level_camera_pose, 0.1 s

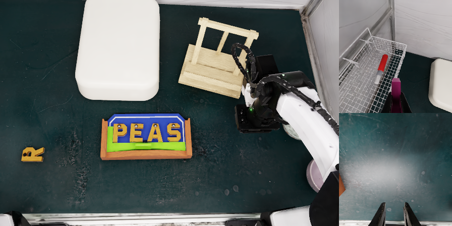R 261 754 275, 0 100 0, 100 0 4, 26. L -426 378 323, -31 52 80, 94 3 34, 11. Camera 860, 6 92 38, 100 -7 0
R565689319500600500600500504026 L394594331469552580594503534011

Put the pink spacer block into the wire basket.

L385593334471549582595502532000
